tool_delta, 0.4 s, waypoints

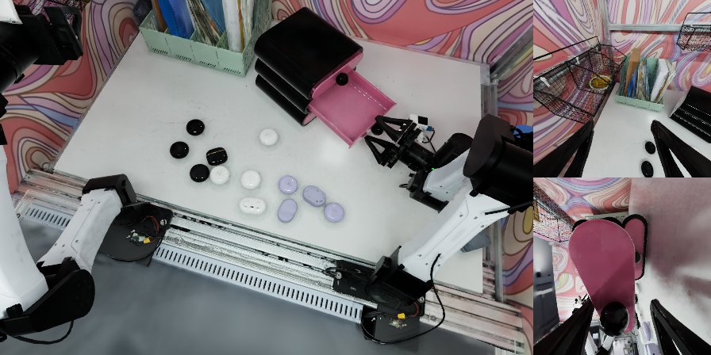R 275 619 391, -74 4 67, -3 99 -10, 70. L -330 309 401, 4 27 96, 100 0 -4, 71. Camera 696, 0 92 39, 100 0 0

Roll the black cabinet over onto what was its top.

R503488476501506490501 L500499500500501501501
